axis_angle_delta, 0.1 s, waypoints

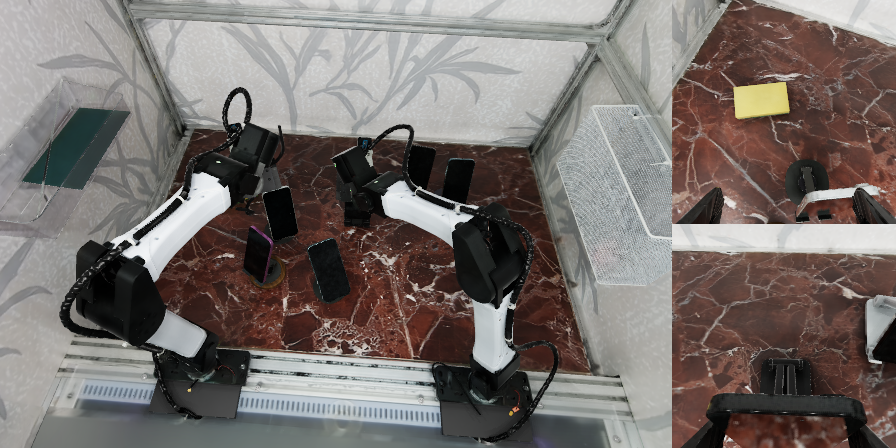R 441 -18 144, 73 3 -68, 3 -100 -1, 71. L 368 240 225, 63 24 -74, 37 -93 2, 82. Camera -179 12 898, 55 3 -84, 7 -100 1

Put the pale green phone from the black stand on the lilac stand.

right position: -0.6 0.0 -1.4; rotation: -0.41 0.85 0.32 0.5; gripper: 3.1
left position: -0.1 0.1 0.0; rotation: -0.04 -0.62 0.78 0.3; gripper: 8.1
